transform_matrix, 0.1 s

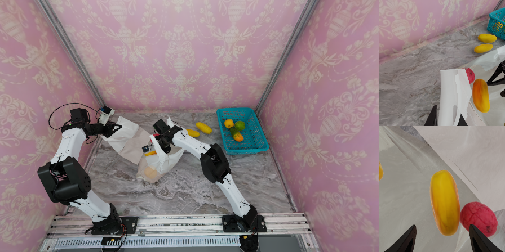R 375 136 83, 16 50 -85, 82 41 39, 67. L 435 335 220, 62 -56 -55, -61 -78 12, 17. Camera -110 -45 880, 63 -1 -77, -1 -100 0
right matrix: -0.543 0.824 0.163 0.375 0.766 0.407 0.497 0.136 0.343 0.395 -0.852 0.083; gripper: 0.067
left matrix: 0.497 -0.610 0.617 0.435 -0.264 -0.784 -0.562 0.335 0.826 0.116 -0.551 0.220; gripper: 0.017

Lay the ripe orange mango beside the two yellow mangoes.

right matrix: -0.540 0.826 0.163 0.375 0.767 0.403 0.500 0.139 0.347 0.395 -0.850 0.082
left gripper: 0.012
